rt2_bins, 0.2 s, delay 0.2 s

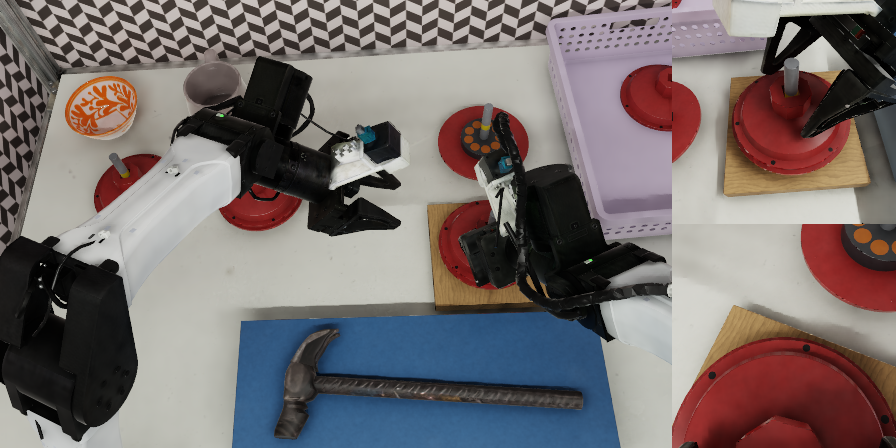R 390 -109 78, 60 31 -74, 45 -89 0, 76. L 391 21 148, 0 -81 -59, -100 -1 1, 51. Camera -3 -6 847, 46 11 -88, 6 -99 -10

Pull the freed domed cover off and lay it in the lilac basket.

0 128 128 128 128 128 128 48 128 128 128 128 128 128 117
